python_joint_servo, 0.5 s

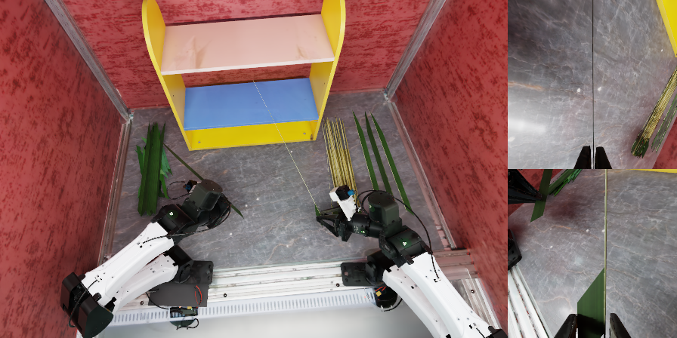R joints 25 25 20 -31 -35 3, 143 -135 140, 37 79 -48, 74 -57 -37, 21. L joints -40 45 34 -40 -2 -85, 186 156 126, 50 -38 -78, 54 -57 62, 2. Camera -150 47 968, 48 3 -88, 1 -100 -2
right.servo_j([0.432, 0.431, 0.345, -0.537, -0.616, 0.048])
right.gripper.move(0.021)
left.servo_j([-0.697, 0.781, 0.594, -0.697, -0.030, -1.491])
left.gripper.move(0.002)

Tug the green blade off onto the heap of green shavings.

right.servo_j([-0.095, 0.297, 0.264, -0.478, -0.963, -0.106])
right.gripper.move(0.000)
left.servo_j([-0.222, 0.908, 0.707, -0.942, 0.262, -0.919])
left.gripper.move(0.000)
